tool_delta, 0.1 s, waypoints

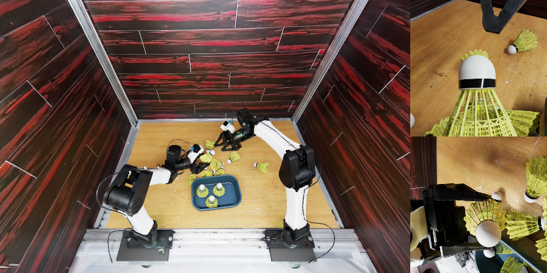R 63 684 489, -79 61 -12, 59 79 16, 63. L -16 756 461, 86 32 39, 43 -7 -90, 63. Camera 884, -2 77 63, 100 2 0

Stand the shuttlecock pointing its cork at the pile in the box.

R504510552498497502495 L498501500499500500494
